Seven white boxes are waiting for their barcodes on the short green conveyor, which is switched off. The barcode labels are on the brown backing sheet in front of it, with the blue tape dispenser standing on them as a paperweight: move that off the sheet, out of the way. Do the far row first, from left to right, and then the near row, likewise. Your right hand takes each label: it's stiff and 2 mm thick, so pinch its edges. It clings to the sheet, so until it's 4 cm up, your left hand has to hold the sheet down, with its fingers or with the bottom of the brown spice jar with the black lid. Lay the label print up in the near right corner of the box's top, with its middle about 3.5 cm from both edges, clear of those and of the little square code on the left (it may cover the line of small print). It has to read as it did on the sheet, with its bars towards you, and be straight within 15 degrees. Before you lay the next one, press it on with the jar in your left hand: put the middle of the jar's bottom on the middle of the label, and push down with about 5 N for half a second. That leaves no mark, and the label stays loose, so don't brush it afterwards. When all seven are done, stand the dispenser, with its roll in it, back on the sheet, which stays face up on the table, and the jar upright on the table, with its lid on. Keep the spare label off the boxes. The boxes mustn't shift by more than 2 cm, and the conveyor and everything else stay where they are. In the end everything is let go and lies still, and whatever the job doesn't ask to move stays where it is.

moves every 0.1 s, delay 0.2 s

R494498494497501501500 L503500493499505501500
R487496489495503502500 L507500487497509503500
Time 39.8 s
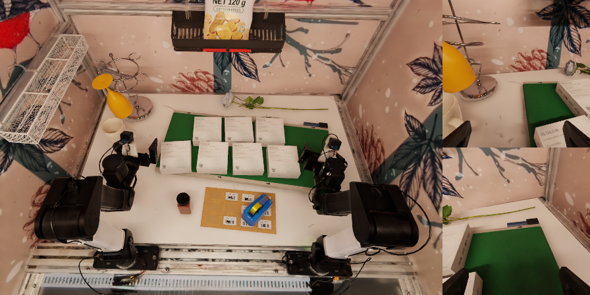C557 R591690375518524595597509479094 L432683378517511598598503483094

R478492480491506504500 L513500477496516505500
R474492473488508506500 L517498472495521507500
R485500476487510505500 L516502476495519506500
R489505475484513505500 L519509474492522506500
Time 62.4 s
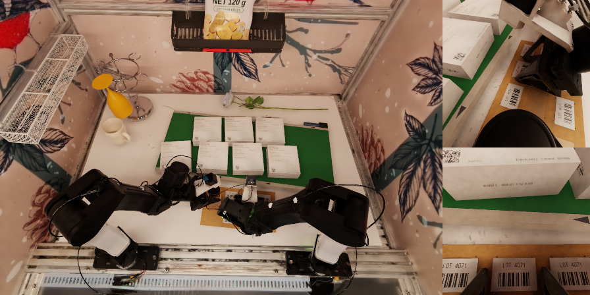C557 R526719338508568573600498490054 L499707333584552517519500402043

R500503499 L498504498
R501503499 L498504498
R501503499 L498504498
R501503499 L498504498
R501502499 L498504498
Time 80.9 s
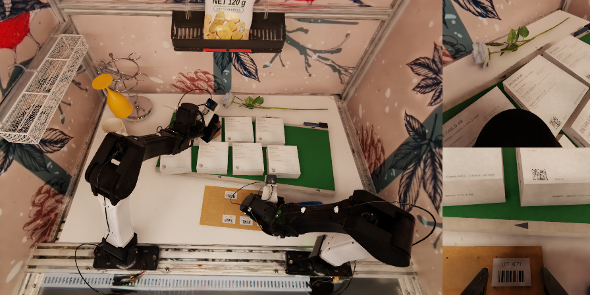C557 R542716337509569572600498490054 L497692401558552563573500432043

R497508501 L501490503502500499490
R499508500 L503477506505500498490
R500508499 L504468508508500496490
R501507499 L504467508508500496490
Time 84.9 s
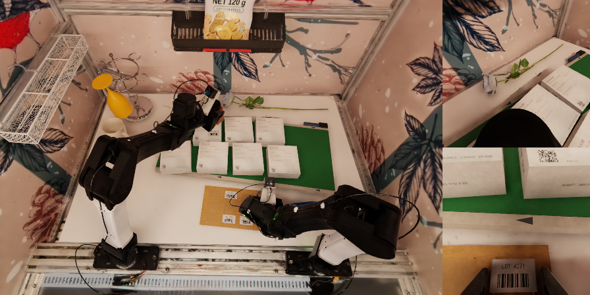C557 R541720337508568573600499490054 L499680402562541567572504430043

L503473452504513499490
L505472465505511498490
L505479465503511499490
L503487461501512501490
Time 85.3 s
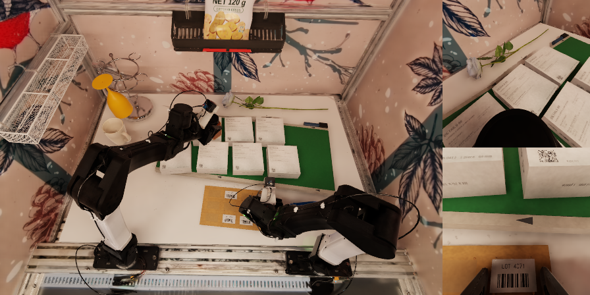C557 R541720337508568573600499490054 L498680389568544559564504423043

L502492451499513502490
L503489462500511501490
L503487462500511500490
L502490460500512501490
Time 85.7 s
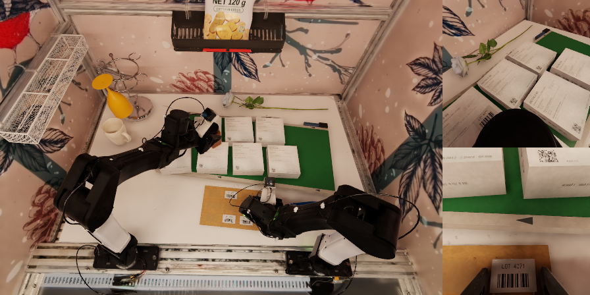C557 R541720337508568573600499490054 L498680377573547550555503417043

L501494451499513502490
L502492461499511501490
L502492461499511500490
L501494459499511501490
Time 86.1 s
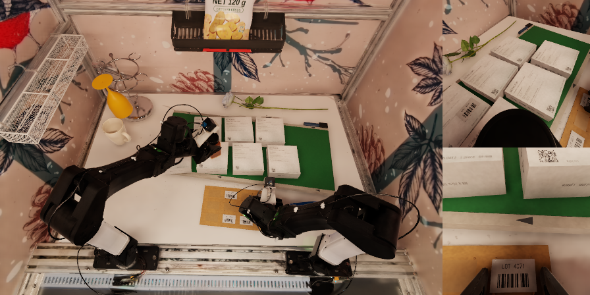C557 R541720337508568573600499490054 L498680366577549542546503411043

L500497450498513502490
L501495461498511501490
L501496461498511501490
L500501459498512502490
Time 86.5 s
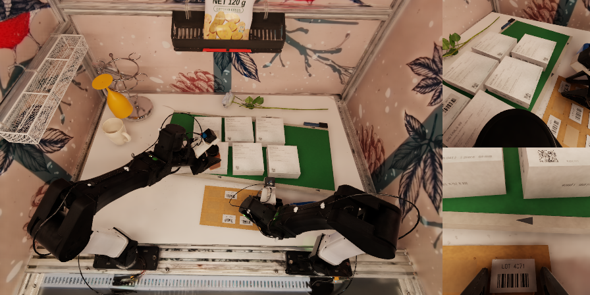C557 R541720337508568573600499490054 L498680354579551533537502407043

L500505449496514502490
L500501461497511501490
L499511470498509500490
L499522476499506500490
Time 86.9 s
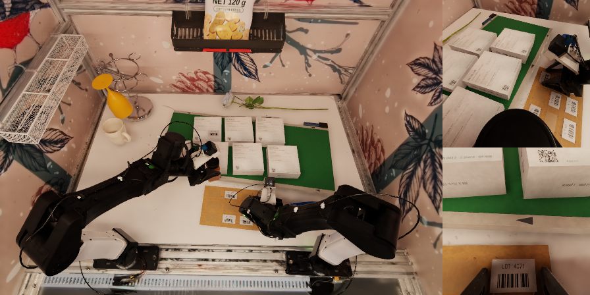C557 R541720337508568573600499490054 L498681343581554523527501404043

L499532475499506500490
L502532483501505499490
L505526495503503497490
L507522501504502496490
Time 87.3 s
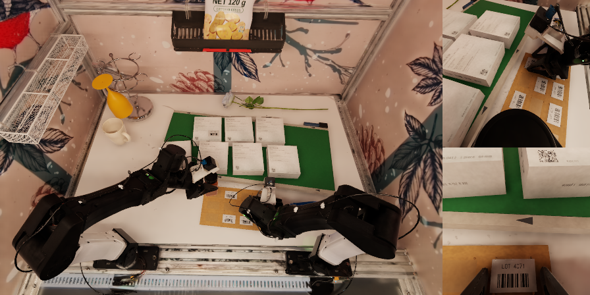C557 R541720337508568573600499490054 L496693335580558517522497403043

L507517502504502496490
L507511503505502495490
L507506503505502495490
L506505502504502496490
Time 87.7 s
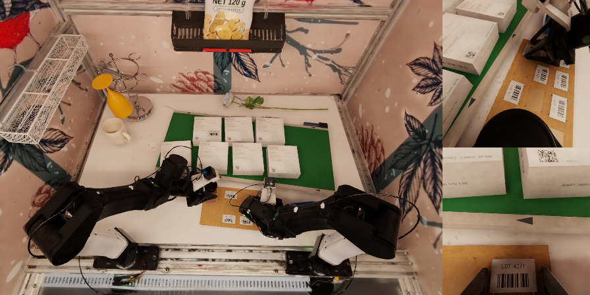C557 R541720337508568573599499490054 L496703334580558516522497403043

L505503501503502496490
L504500501503501496490
L503500499502501497490
L503499499501501497490
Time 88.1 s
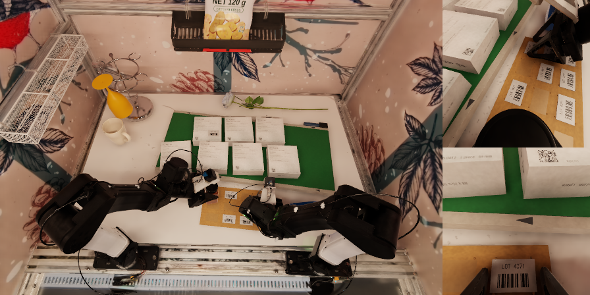C557 R541720337508568573599499490054 L497706335581556517522499402043

L503500500
L503501499
L502503498
L502502498
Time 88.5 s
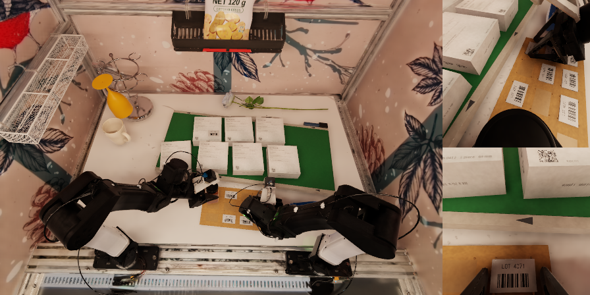C557 R541720337508568573599499490054 L497707336581555518522500402043

L502503497
L501505497
L500505497
L500504496
